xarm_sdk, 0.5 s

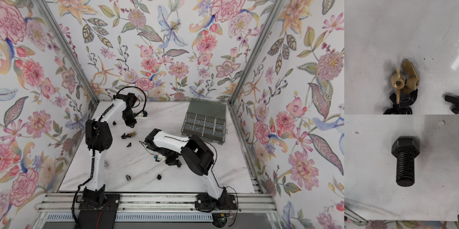R 202 -115 94, -2 -60 -80, 100 -3 -1, 56. L 436 200 96, -1 1 -100, -91 -42 0, 16. Camera -135 -69 899, 64 0 -77, 0 -100 0
right.set_servo_cartesian([202.0, -114.7, 94.4, -179.4, 36.9, 88.8])
right.set_gripper_position(500)
left.set_servo_cartesian([436.3, 200.2, 95.6, 179.8, 0.7, -65.0])
left.set_gripper_position(140)

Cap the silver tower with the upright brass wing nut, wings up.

right.set_servo_cartesian([200.1, -117.0, 96.3, -178.7, 37.7, 89.2])
right.set_gripper_position(503)
left.set_servo_cartesian([437.0, 199.1, 90.8, 179.3, 0.8, -65.4])
left.set_gripper_position(137)
